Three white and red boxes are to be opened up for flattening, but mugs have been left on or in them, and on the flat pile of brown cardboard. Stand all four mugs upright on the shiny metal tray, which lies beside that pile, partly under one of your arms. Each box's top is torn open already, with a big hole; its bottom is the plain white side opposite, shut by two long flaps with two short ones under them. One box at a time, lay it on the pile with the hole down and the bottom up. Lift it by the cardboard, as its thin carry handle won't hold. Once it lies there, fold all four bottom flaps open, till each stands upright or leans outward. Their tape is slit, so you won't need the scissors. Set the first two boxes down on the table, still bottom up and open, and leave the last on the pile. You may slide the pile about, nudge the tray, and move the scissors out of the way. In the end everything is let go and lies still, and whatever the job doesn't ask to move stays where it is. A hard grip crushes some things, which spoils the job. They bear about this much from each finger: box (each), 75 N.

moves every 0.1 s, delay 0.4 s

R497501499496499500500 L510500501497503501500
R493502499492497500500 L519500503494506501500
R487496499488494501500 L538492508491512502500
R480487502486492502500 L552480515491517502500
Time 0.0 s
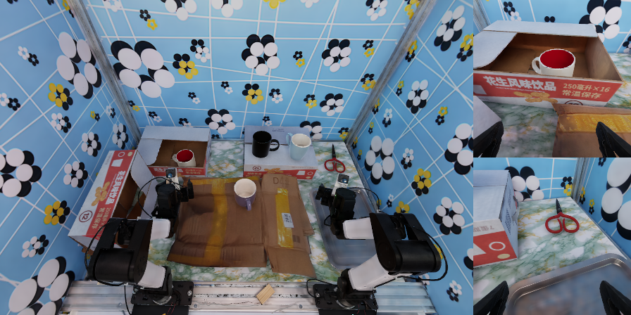C550 R605700376529538588595496470093 L439694379492534594600499509093

R472476505484489502500 L564468520492521502500
R468474505481487502500 L570467520492523503500
R465472506479485502500 L573470519491524503500
R462471507477484502500 L574475519491525503500
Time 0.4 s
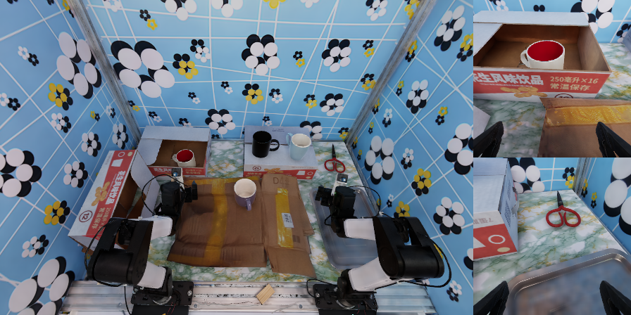C550 R603698376526545585596495473093 L448693381500541591600501500093

R456471512476481502500 L575484520490525503500
R452471517475479503500 L575488520490526503500
R453481521475479502500 L578490520490527503500
R456486522476480502500 L579491520491528503500
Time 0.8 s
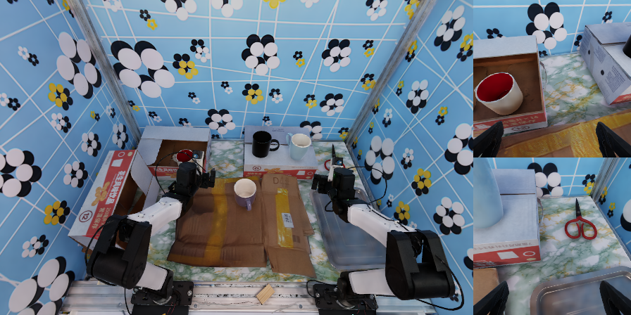C550 R593684383514555582599495486093 L472679390522543588597501476093

R467487522485486501500 L575494519491526503500
R476484523493491501500 L570496516491525503500
R487491510497495500500 L554494515495518502500
R492497503498497500500 L540489516499512500500
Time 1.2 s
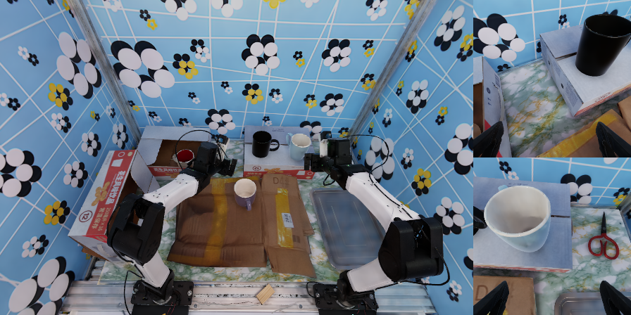C550 R579669395498567574600497506093 L496674400542550576588500452093

R495502497497497500500 L522492508500507500500
R496502498498497500500 L511495504500505500500
R496500499 L506498499500503500500
R496499500 L505498499
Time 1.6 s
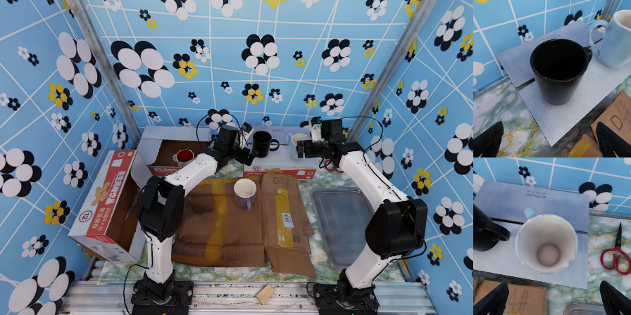C550 R574664401493570571599498512093 L515671408555554565577499436093

R497499501 L505497500
R497499501 L505497500
R498499501 L505497501
L504498501
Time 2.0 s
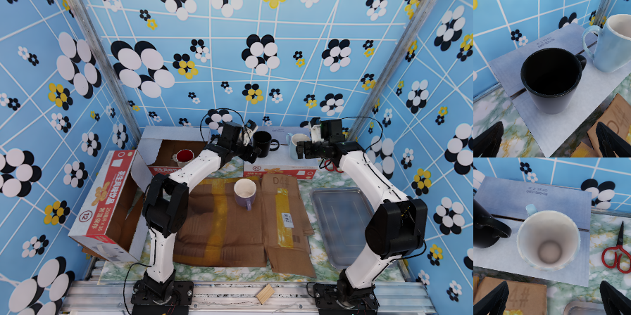C550 R574665401492571570599498513093 L517671409556554563576498435093

L503499500
hold
hold
hold
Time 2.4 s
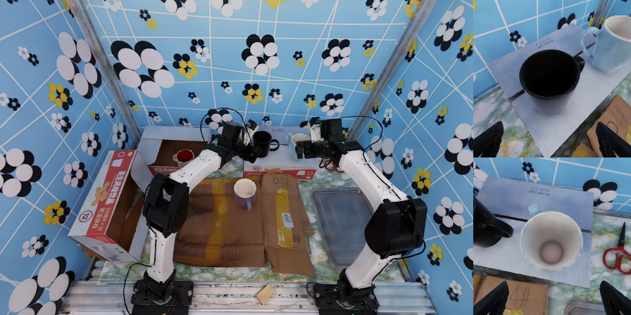C550 R573665401491571570599499514093 L518670409557553563575499434093

hold
R499504507 L504503507
R497508514502501500500 L508506513
R495517524 L515513522
R493522531503501500500 L519519526499500501500
R495523535503501500500 L521522526
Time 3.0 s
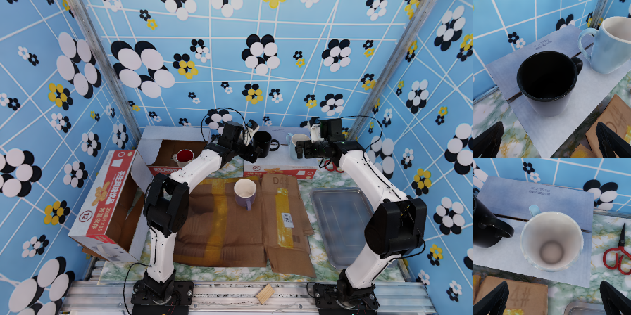C550 R573665401491571570599498514093 L518670409557553563574499433093

R496521535504501501500 L521522524
R498515528504501501500 L517519519
R499510523504502501500 L513514516
R501504516503502501500 L506509511
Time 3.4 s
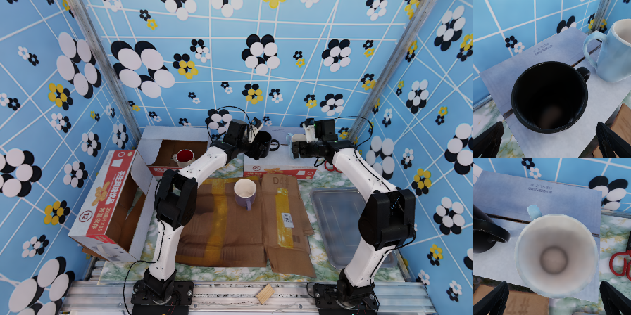C550 R570674408491573568599498515093 L525675417558552562574499432093

R501500512503502500500 L502505508
R502499508503501500500 L499502505500497501500
R502499506 L499502504
R502499505502502500460 L498502503499497501460
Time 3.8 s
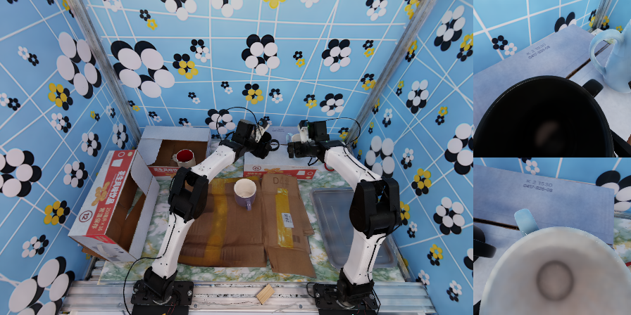C550 R569681415491573568599498515093 L531680423559553561572499431093

R502500504501502500460 L498503503499497501460
R502499503501501501460 L498503502499498501460
R502499503501501501460 L498502502499498500460
R503492499499501500460 L496495499498498501460
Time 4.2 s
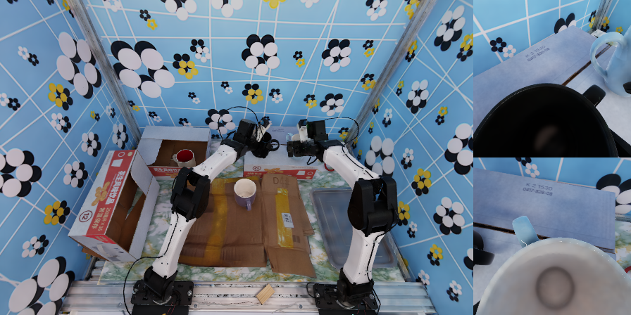C550 R569680416491572569599498515081 L532680424559553562573499431081

R503484495497501500490 L495488496497498502490
R503474497500501500490 L495478497498499501490
R502463502504501501490 L497467500501499499490
R502468504505501501490 L499470502503499498490
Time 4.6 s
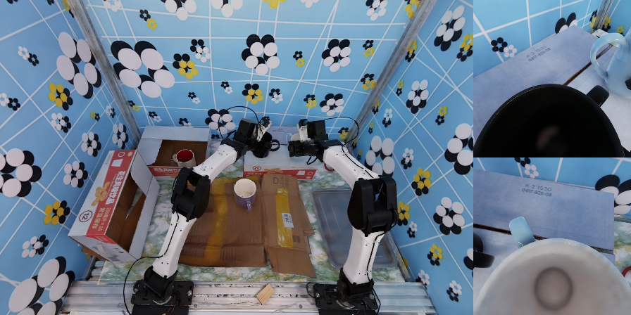C550 R569680416491572568599498515081 L532680424558553561573499432081

R502475504505501501490 L499478502503499497490
R502483502504501501490 L498488501
R502487501504501501490 L498491501
R502486503504501501490 L499490501
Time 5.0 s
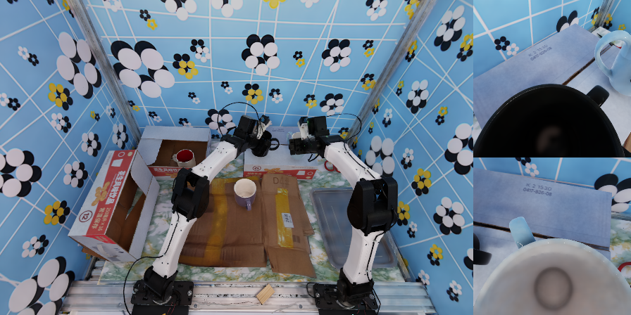C550 R569675415491574567599498515081 L531674423557555561574499432081

R502486503505501501490 L499490501
R502485503505501501490 L499490501
R502486503505501501490 L499490501
R501486503505501501490 L499490501
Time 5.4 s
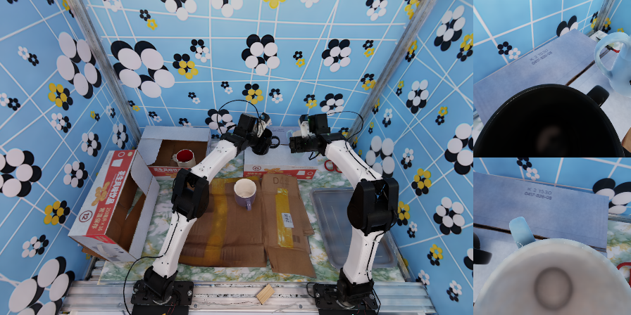C550 R570675415491574566599498515081 L531674423557556561574499433081

R501487502504501501490 L499490501
R501489501503501501490 L499489500
R501492500 L499489500
R500496500 L500489499
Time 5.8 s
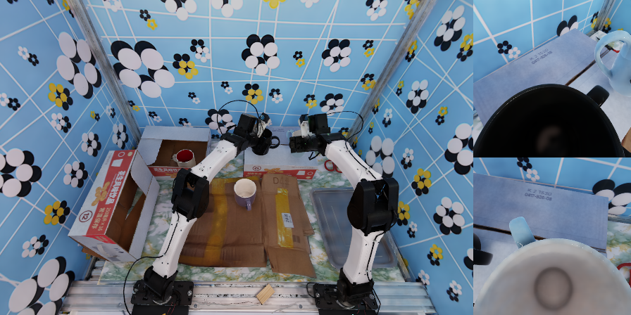C550 R569674416491574567599498515081 L531674423557556561574498433081

L500489499
L500490499
L499494500
hold
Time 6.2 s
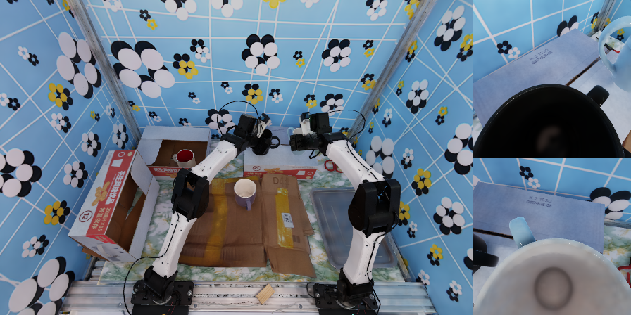C550 R569671416491571569599498515081 L531674423557555561574498433081

hold
L500503500
L501503500
L501503500
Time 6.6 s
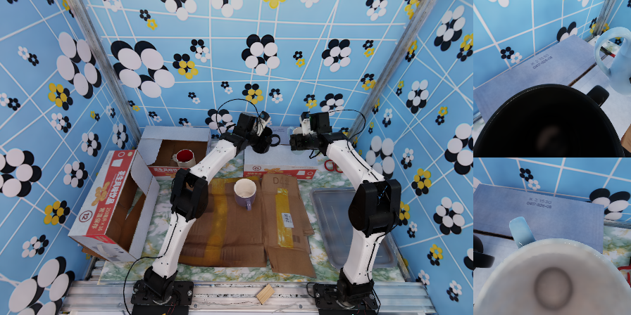C550 R569671416491571570599499514081 L531671423557553562574499433081

L500502500
L500503500
L500502500
L500502500
L500502500
R508500496501502500490 L500502500
R517498491501505501490 L500502500
R534496480502510502490 L500502500
R550491473504515502490 L500502500
R561490466505517502490
R565491463505517501490
R563500461504515500490
R561509460502512500490
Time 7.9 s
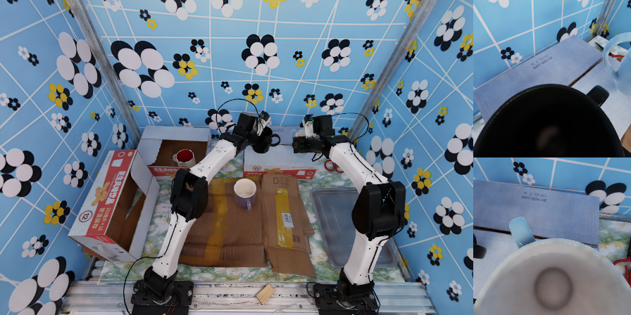C550 R576672410494572569600500508081 L531671423557553562574499433081

R559518460501512499490
R557523462501511498490
R555528465501512497490 L506498491501503500490
R554530468502512497490 L511494482502505499490
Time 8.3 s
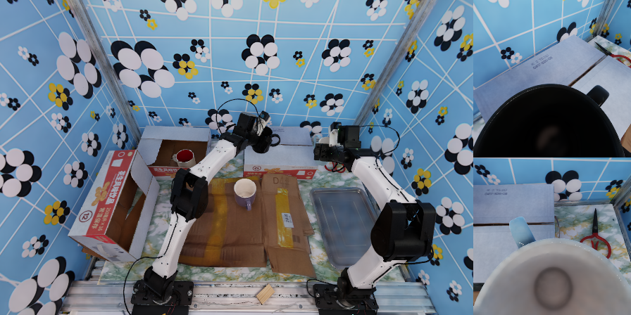C550 R595670398504570571600502492081 L531671423557553562574499433081

R553533471502513497490 L519490461503509499490
R551535473502513496490 L528480443504513498490
R538535482503510496490 L536468428506517496490
R527535490504506496490 L539461424508519494490
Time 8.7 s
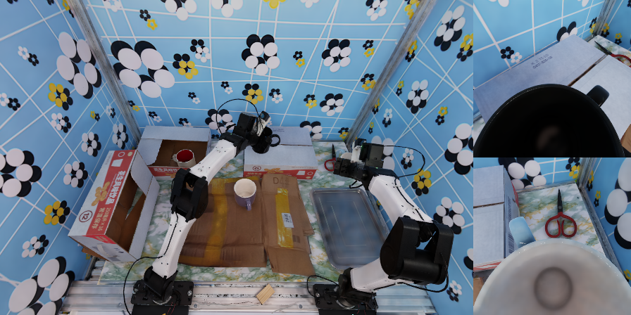C550 R617679383519571568596501473081 L531673422557554562574499433081

R514533498504502497490 L538464423509520492490
R508534502502500497490 L535472424509520492490
R504533501499499499490 L534481425510521491490
R501530498497499500490 L534485424511522489490
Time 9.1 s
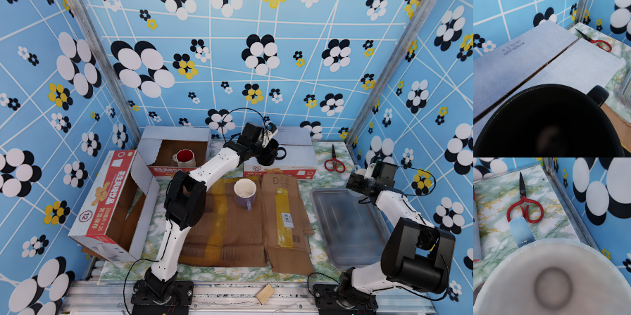C550 R630692373528571564592500460081 L539672401564556552564498423081

R501526496497499500490 L535488424511523488490
R500525495496499500490 L536488425512523487490
R500523495496499500514 L539493430510521489490
R501519495496499500512 L541500434507519492490
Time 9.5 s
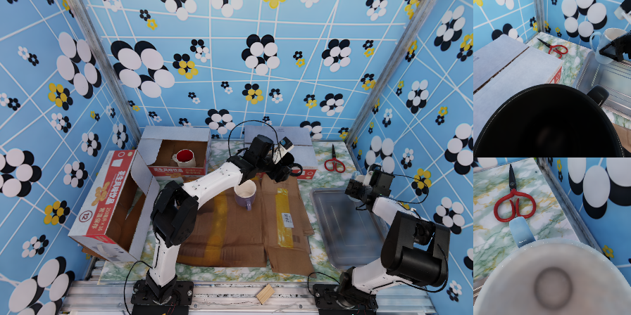C550 R632700373529570565591500459081 L550668376576550541547500412081

R501515496497499500511 L545509440504516496490
R500518493495499500500 L548518444502515499490
R497515487492499502500 L553533451499513504490
R495510482489499503500 L557543456497511508490
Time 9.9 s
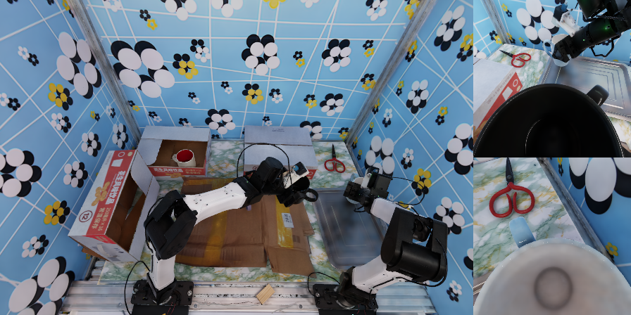C550 R632702374530570565591500459091 L562670353587542526527502404081

R492497478488500504500 L559543460497509510490
R491480477489500504500 L558543461496508511490
R492463478492499502500 L556544463496508512490
R491460477493499502500 L553547463495508513490
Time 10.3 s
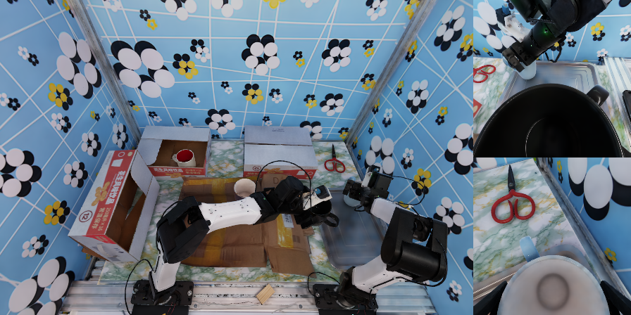C550 R632702373530570565591499459092 L578676334589544511511502401081

R493468482495499501500 L542545472496506509490
R496475488497500500500 L532543481497504505490
R498491491496500501500 L518541491499501502490
R498501492495500501500 L513537499500500498490
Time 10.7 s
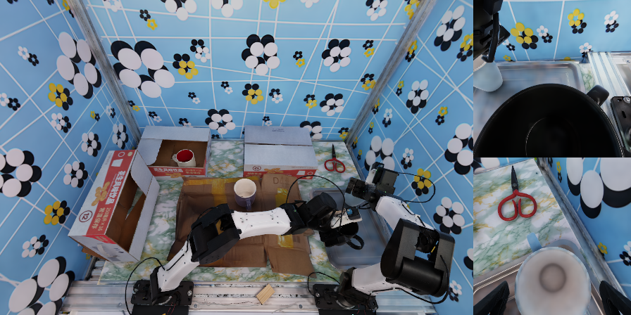C550 R630688370529571564591499459092 L599686321587550500499501400081

R498507493495500501500 L506531501500499498490
R498507493495500501500 L503528503500499499490
R499506494496500501500 L500529501
R499506494496500501500 L498533501499499503490
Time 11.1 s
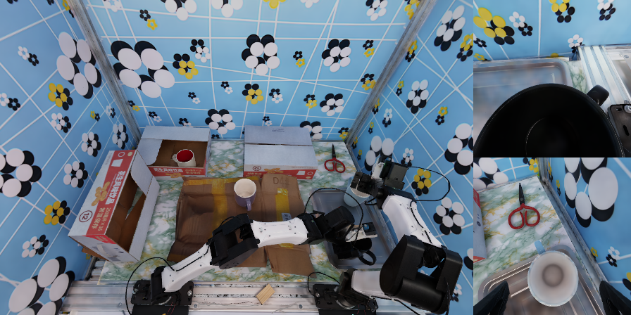C550 R630680369530569566591499459092 L607696316585553495495499400081

R499504496497500501500 L498531501499499503490
R500503497 L498528501499499503490
L498524501
L498521501
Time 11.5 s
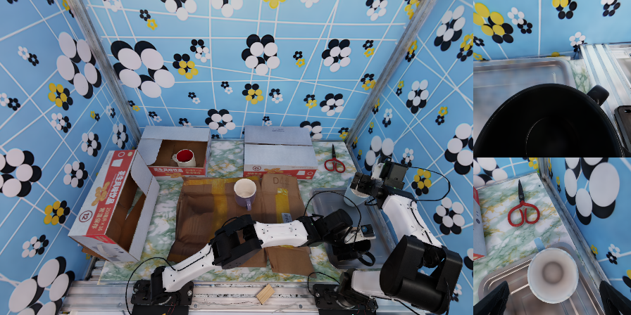C550 R630681368529571564591499459092 L608699316586551496495500400081

L498520501
L498519500
L498514500
L499506500
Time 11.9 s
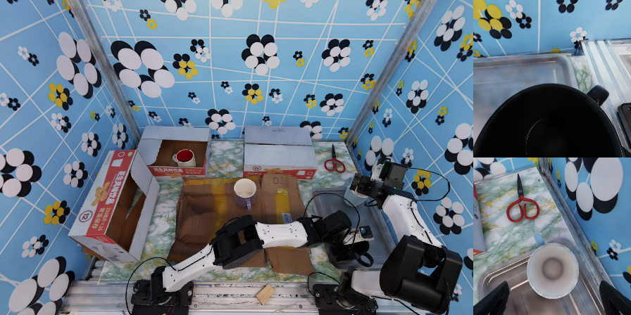C550 R629682367529573563591499459092 L608701316585552496495500400081

hold
hold
hold
hold
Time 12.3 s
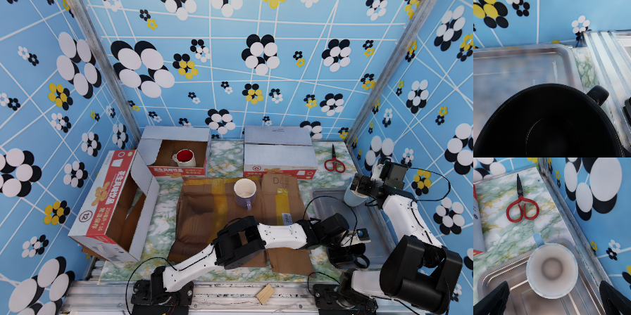C550 R629682367529572563591499459092 L607707316584554496496499400081

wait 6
L500499500500500500514
L500498500500500500513
L500498500500500500512
hold
hold
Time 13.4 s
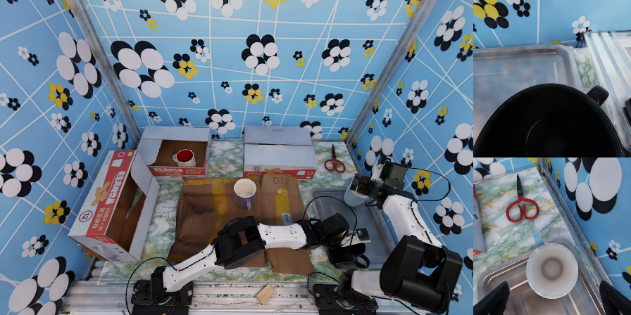C550 R629682367529572563591499459092 L607707316584554496496499400081

hold
hold
hold
L496493499499500503500
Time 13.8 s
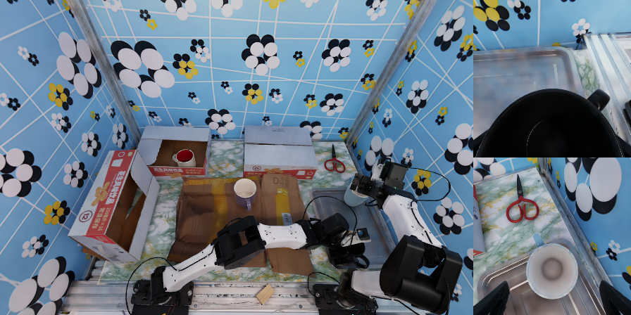C550 R630682367529572563591499459092 L608706316585553496496499400092

L493484499499501504500
L488465499499501503500
L486443499499501501500
L482424504500499498500
L478421509500497496500
L466437523497490497500
L454460536494484501500
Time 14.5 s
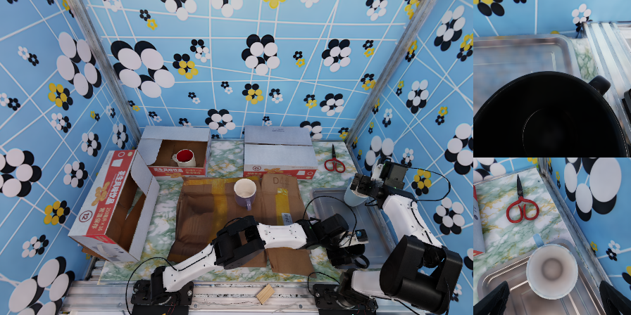C550 R630682367529572563591499459092 L604706315580559495496497400092

L441481547491478506500
L435487554490474508500
R489501498498497500500 L431487554490473508500
R478501495497494500500 L430482551491474507500
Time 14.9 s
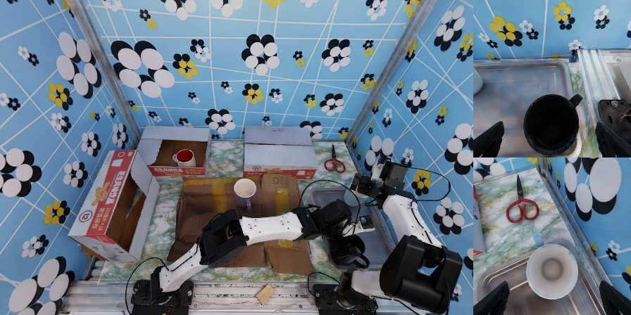C550 R630682367529572563591499459092 L596682319584554499502496400092

R456501491495489500500 L429481548491474507500
R437500486493485499500 L429483547491475508500
R425501482492482499500 L428488546490475509500
R423507477490482499500 L427492545490475509500
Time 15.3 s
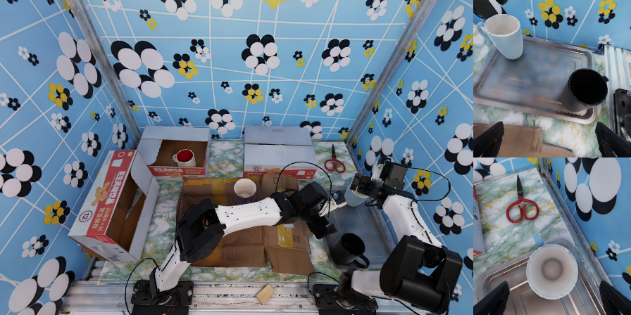C550 R629682368528572563592499460092 L576679336577562515529488405092

R424511476489483499500 L425497542489475509500
R425511477489484499500 L425499540489475509500
R426509478489484499500 L425500538489475509500
R427503481491485498500 L425501537490475509500
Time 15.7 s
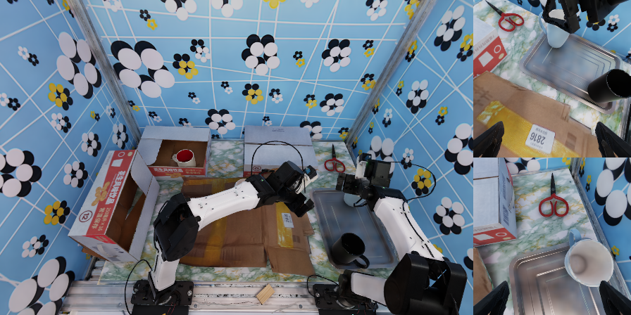C550 R609677368517572567598497479092 L558672350569567527550483415092

R427498485493484498500 L425501536491475508500
R427499486493484498500 L426498536492476507500
R428502485492483497500 L427496536493476506500
R428502485492483497500 L427495536493476506500
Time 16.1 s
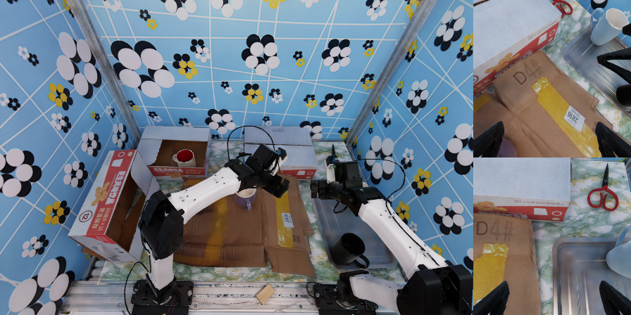C550 R578678363499578563600496507092 L532672366553576537574480436092

R427502485492482497500 L427500534493476506500
R427502484492481496500 L427506533492476507500
R432503484493482496500 L426517532490476508500
R435503484493482496500 L426524532489476509500
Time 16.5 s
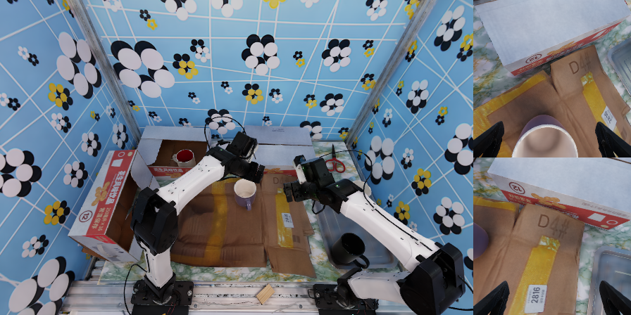C550 R553676360486580559596496528092 L512673378539582542588481456092

R451504486494486497500 L424528530488476509500
R463503490495490498500 L424528528488475509500
R483505491496494497500 L423526526488475509500
R493506492497497497500 L423525525488475509500
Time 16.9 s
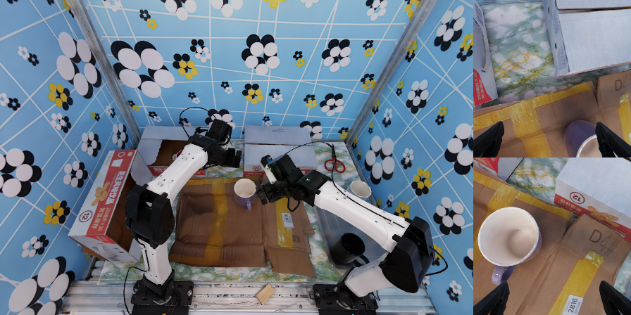C550 R528674358475582551587496549092 L489673390524586546597483482092

R500507491497498497500 L427525522488477508500
R501508491497498497500 L431525519487478508500
R500507491497498497500 L448520516491484506500
R500507491497498497500 L463515515494488504500
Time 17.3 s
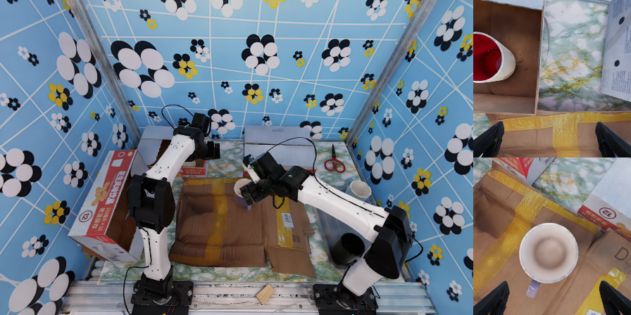C550 R515673357470583547582498557092 L463681402504591540599490512092

R500507492497498497500 L480511505495494503500
R501506495498499498500 L490507500496497502500
R501504498 L493507495496498502500
R501503499 L494507495496498502500
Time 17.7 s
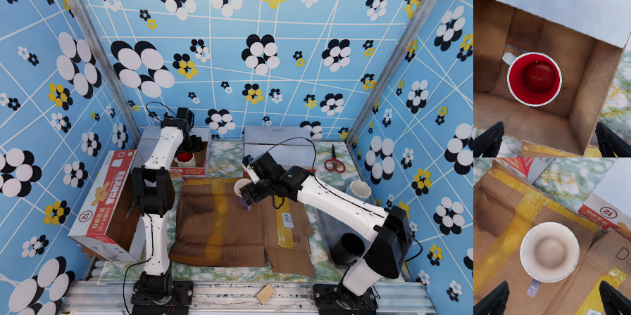C550 R515673356470584546582498557092 L445686411493594534595495532092

R500502500 L494507496496498502500
R500502500 L494507496496499502500
L495506497497499502500
L496505498
